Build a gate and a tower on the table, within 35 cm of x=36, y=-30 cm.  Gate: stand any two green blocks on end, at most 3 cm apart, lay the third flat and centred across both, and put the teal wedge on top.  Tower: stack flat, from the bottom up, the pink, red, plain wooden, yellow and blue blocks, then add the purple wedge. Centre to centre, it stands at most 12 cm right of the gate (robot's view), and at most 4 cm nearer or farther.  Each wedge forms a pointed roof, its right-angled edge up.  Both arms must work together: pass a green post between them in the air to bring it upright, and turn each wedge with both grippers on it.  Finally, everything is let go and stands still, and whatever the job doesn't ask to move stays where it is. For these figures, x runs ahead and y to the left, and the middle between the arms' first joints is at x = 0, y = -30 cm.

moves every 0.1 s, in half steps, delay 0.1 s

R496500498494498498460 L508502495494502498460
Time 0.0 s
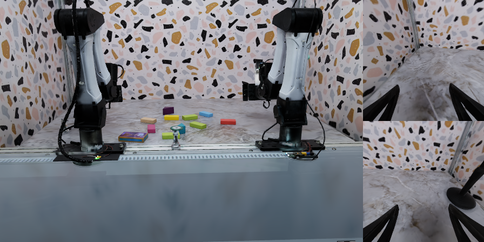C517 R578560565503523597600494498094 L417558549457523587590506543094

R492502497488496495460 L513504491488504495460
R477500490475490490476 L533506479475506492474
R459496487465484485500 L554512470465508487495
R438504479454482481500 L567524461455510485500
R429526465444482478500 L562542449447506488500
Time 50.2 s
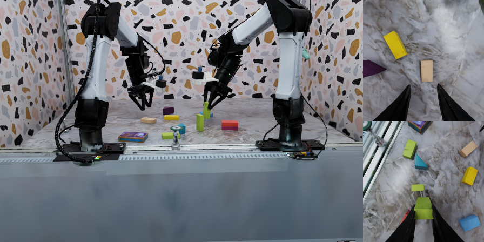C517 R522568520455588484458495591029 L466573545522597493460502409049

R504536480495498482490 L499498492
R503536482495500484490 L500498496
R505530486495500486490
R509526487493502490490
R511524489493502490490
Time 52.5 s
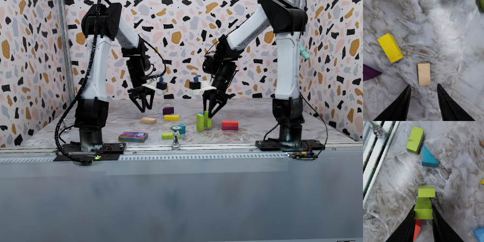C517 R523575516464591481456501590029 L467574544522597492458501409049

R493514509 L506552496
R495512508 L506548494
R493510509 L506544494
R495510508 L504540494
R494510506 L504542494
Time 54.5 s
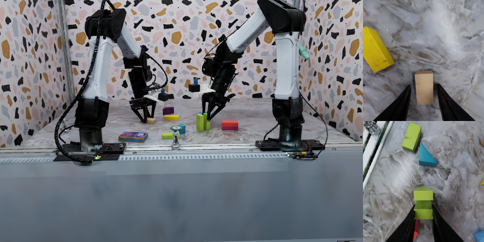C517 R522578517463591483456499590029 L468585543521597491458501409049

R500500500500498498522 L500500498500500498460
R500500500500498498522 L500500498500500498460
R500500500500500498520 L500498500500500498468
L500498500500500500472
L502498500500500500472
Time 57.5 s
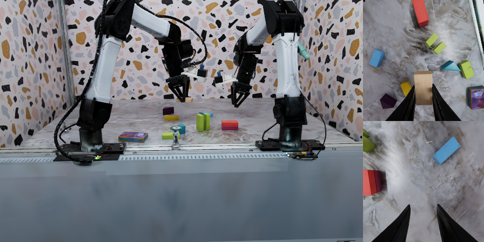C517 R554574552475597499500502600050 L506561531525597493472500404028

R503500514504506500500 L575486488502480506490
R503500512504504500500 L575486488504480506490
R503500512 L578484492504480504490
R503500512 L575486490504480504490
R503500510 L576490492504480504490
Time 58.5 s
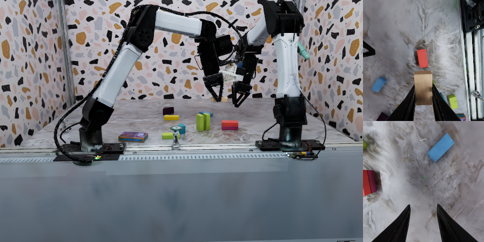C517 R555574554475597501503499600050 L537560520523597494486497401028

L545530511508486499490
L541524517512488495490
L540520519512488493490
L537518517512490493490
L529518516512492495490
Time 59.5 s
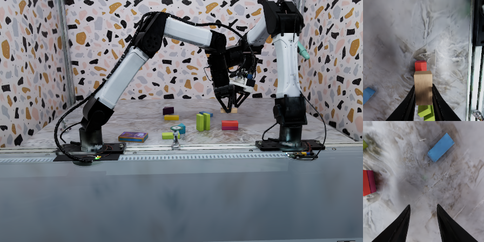C517 R555574554475597501503499600050 L544569518523597496496496400028

L513528513508496499490
L511522513510498499490
L511516513510498499490
L513510513510498497490
L511508513510498497490
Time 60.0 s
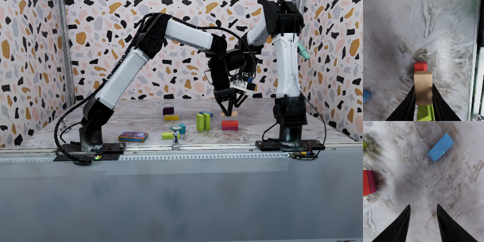C517 R555574554475597501503499600050 L544572518522597496497496400028

L511508513508498497490
L511506513508498497490
L511504513508498497490
L507504510
L504504506
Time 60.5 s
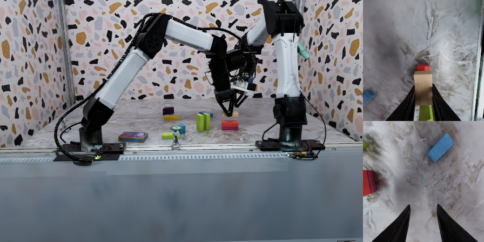C517 R555574554475597501503499600050 L546572519523597499498499400028

L500504502
L498504500
hold
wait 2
L498508496
L498514496498502502490
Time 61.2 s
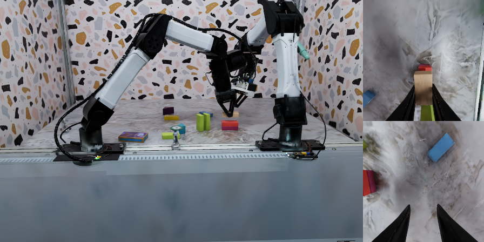C517 R555574554475597501503499600050 L546573520523597500498501400028

L498514496
L502514498
L502516500
L502514500
L504512500
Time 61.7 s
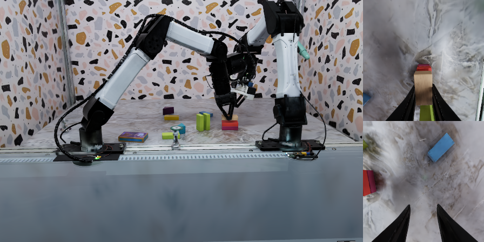C517 R555574554475597501503499600050 L545576520522598500498500400028

L504508500
L504504500
hold
hold
hold
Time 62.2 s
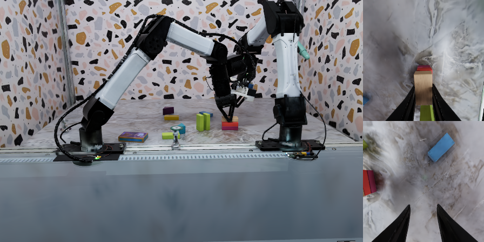C517 R555574554475597501503500600050 L546577520523597500498500400028

L500502498500502500523
L500502498500500500523
L500500498500500500521
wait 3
R488496499 L500486500
R478492498 L498474500
R452484498 L494448500
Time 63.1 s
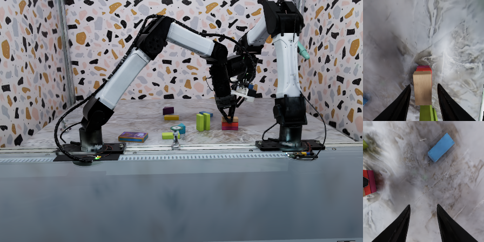C517 R555574554475597501503500600050 L546578519522597500498500400050

R429478495 L490422499500498496500
R415478494 L478404496501498492500
R417480494 L463394489501496488500
R419486494496508500500 L449390484501494484500
R421488494496508498500 L440396478501492482500
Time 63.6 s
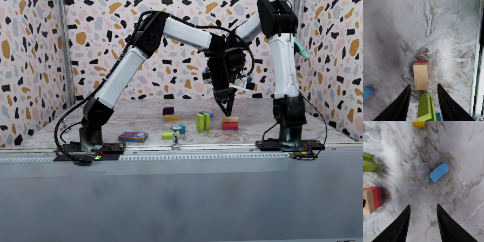C517 R540570554475597501500498600050 L543569518523597500498500400050

R419490494498508498500 L434418481501490482500
R419490494498508498500 L433432485500490480500
R417492494498508500500 L433452487500488478500
R417496496498508500500 L435464487502488474500
R417498496500508500500 L439482489504488474500
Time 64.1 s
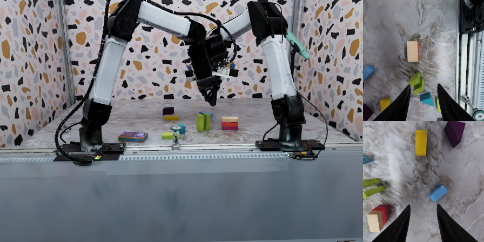C517 R523568553474597501500499600050 L527560511529596500502499400050

R417502496500508498500 L447494492504490472500
R417504496500508498500 L460506497506490471500
R416504498500508498500 L468512500506490473500
R420508498500506500500 L480510504506492473500
R430510499500506500500 L490502507506494475500
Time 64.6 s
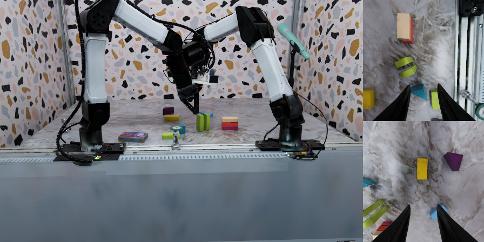C517 R505568552475597501501500600050 L513567506536593501507498400050

R450508498500506500500 L501492512506494477500
R460510499500506498500 L505486514506494479500
R464508501 L505486512506494479500
R464510501 L501488510505494482500
R474508500 L503482510505496486500
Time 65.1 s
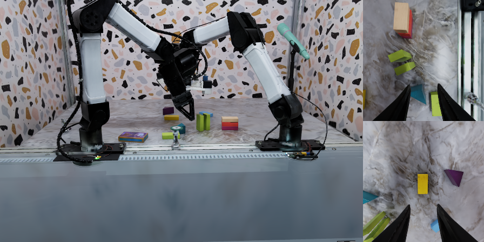C517 R495570552475597500502500600050 L510571505541591503509499400050

R482510499 L507480512505496486500
R484512501 L507478512505496486500
R482512501 L503482510503496488500
R480514502 L503482510503496488500
R478514504 L505478512503496488500
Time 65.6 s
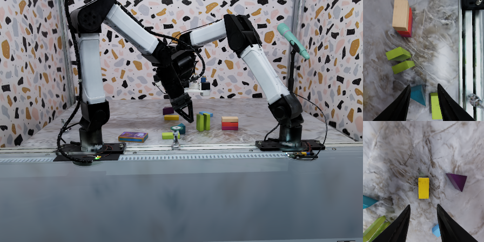C517 R493572551476597499503501600050 L509573505543590503509499400050

R480516506 L505478510503496490500
R484512505 L505476510503496490500
R486506507504502504500 L505476510503496490500
R488504505504502504500 L505476510503496490500
R488504505 L505478510501498492500
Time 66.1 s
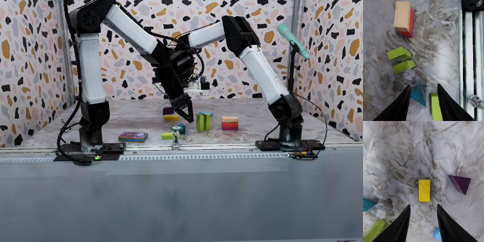C517 R492574551477597499503502600050 L509572506545589504510500401050

R490504503 L502488506
R490504503 L502496502
R492506501
R496506498
R500506498
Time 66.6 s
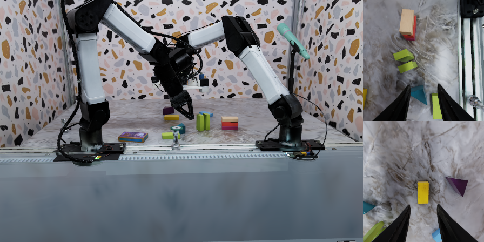C517 R491574552475597501503500600050 L510570507548588505511500401050

hold
hold
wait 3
R498516500
R496534500
R496532500
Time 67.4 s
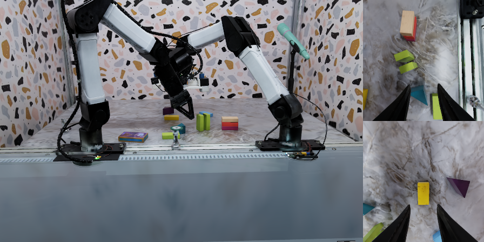C517 R491575551475597501504500600050 L510570507548588505511500401050

R492536503
R488534503
R488534503
R490528501
R492524501
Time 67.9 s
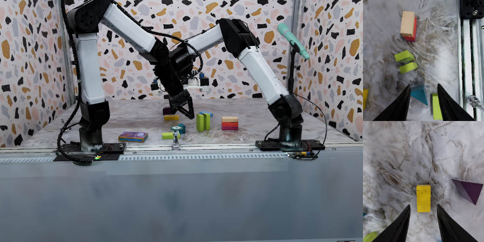C517 R490581551476597500504500600050 L510570507548588505511500401050

R492520503
R492522501
R494524500
R494524498
R496520500
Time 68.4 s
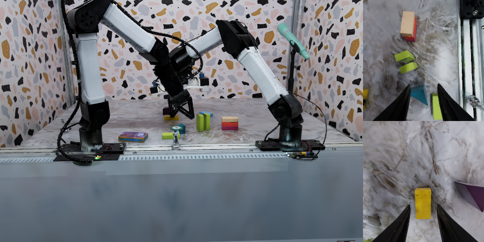C517 R489585552475597501504500600050 L510570507548588505511500401050

R496514500
R496510500
R496508498
R498508498
R498508498
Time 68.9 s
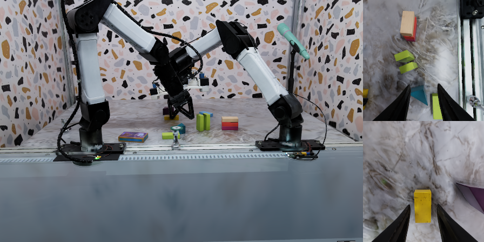C517 R489586552475597501504500600050 L510570507548588505511500401050

R498508498
R498508498
R500504498
hold
hold
hold
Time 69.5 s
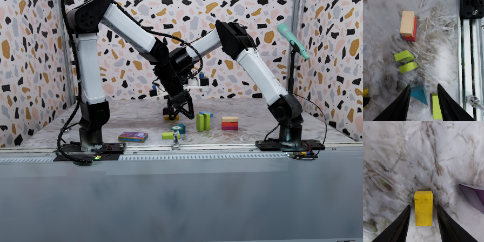C517 R489587551476597501504500600050 L510570507548588505511500401050

R500498500502500500460
R500498500500500500460
R500498500500500500468
R500498500500500500472
R500498500500500500472
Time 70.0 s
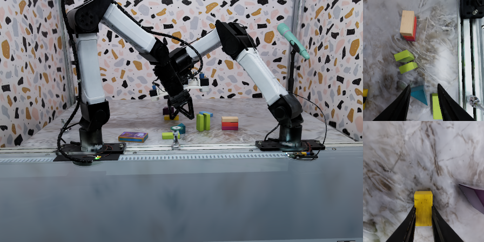C517 R489587551476597501504500600028 L510570507548588505511500401050

R500498500500500500472
R500486500 L490496495
R500474500 L481494489
R504448498 L460490479
R508422495 L439486469
R523410488 L423492460
R539402479504500504490 L421498458
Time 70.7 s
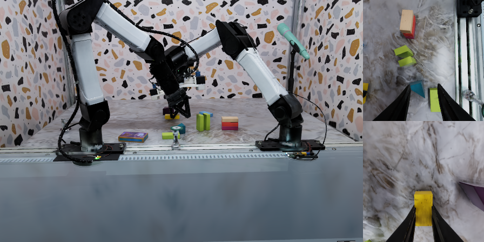C517 R490585550478597499504502600028 L505567504549587506512501401050

R554400472506500506490 L425508458
R564410465504498506490 L429512459
R568426467504498504490 L439518463
R570436469 L447522466
R570440467 L460528471
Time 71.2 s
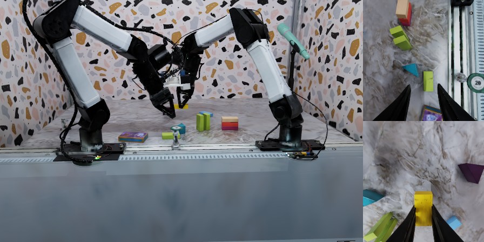C517 R500573543477597500504501600028 L493567498549587507512501401050

R569440463504498504490 L468532476
R567440463504498506490 L481530483
R567442463504496506490 L491526489
R569446463504496506490 L498516496
R571450460502496504490 L500512498
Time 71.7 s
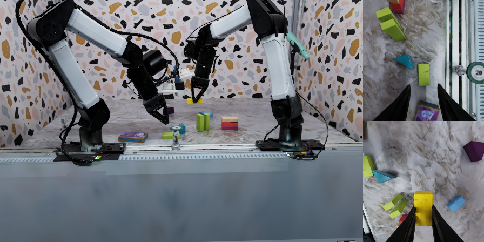C517 R513565536477597500505501600028 L489571495546588505512499401050

R571454456 L500510498
R571458454500496504490 L498510496
R573466452500496504490 L498510496
R572470450500496504490 L498510494
R570484450500494506490 L498508496
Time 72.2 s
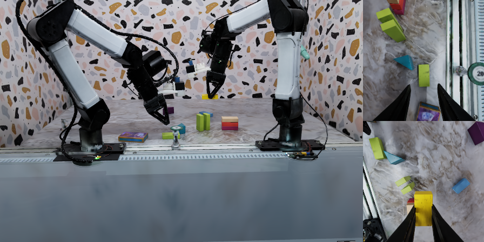C517 R528560528478598501505500600028 L489572495547588505512500401050

R568498451500494506490
R561516455500494506490
R547522462500494506490
R526516478503494508490
R513512489505494508490
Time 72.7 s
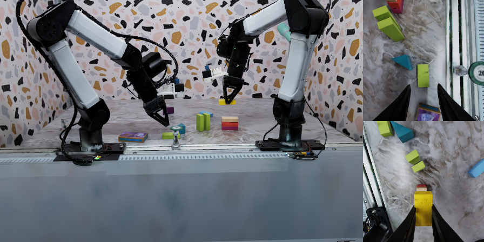C517 R542564519480598499505502600028 L489572495548588505511500401050

R506510496505494510490
R504512496505496510490
R502504498505496510490
R498500500507496510490
R494498504507496510490
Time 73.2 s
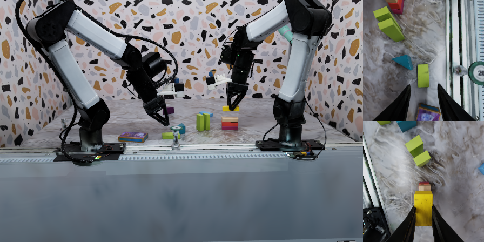C517 R544569517479598499504502600028 L489572495548588505511500401050

R496502502505496510490
R496502502505498508490
R496504500503498508490
R494504500503498508490
R494502500503498508490
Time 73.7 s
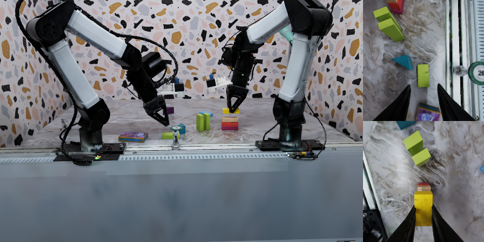C517 R545571517479598500504501600029 L489572495548588505511500401050

R494498502503498508490
R494494502503498508490
R494492500503498508490
R496492498500498506490
R496492498500498506490
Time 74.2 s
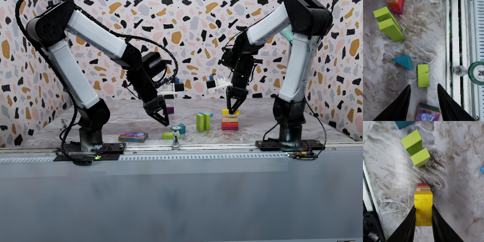C517 R544572518478598501504500600029 L489572495548588505511500401050

R498492498
R498492500
R498494500
hold
hold
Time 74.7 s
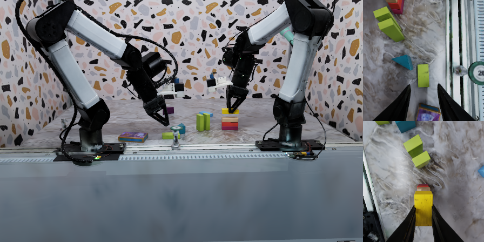C517 R544571518475597501503500600029 L489572495548588505511500401050

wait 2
R502508500 L504518502
R502516500 L508534505
R502516500 L511532507
R500516502 L517528509
R498514504 L521520512506498496500
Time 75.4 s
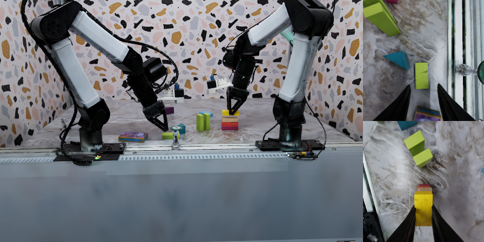C517 R544573517476597500503501600029 L488577494546589503511498401050

R498516504 L523522510506500496500
R498514504 L519518511
R500512504 L519514511
R500510504 L519512509506498498500
R500512502 L517516507
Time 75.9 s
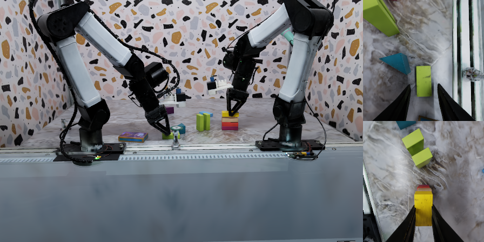C517 R544574517475597501503499600029 L490581496547588504511499401050

R500512502 L514518505
R500512500 L513516507
R500512500 L515512507
R500510500 L513506507
R500510500 L510504505
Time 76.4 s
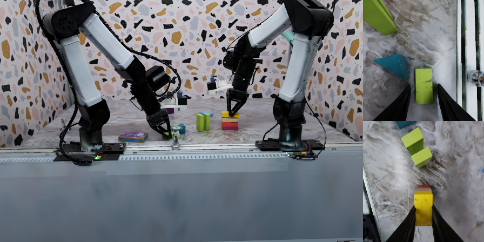C517 R544574517475597501503499600029 L491584496547588505512499401050

R500510500 L508502503
R500510500 L508502503
R502506500 L506504504
R500504500 L506504504
L506502502
